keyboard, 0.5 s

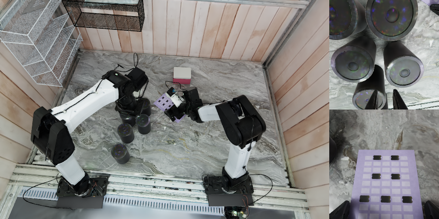R 49 858 503, -55 68 49, 67 0 74, 93. L -123 732 389, 6 100 6, 97 -5 -24, 19. Camera 871, 1 87 49, 100 -1 0

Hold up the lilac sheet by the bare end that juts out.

R> r1 x12 L> x1
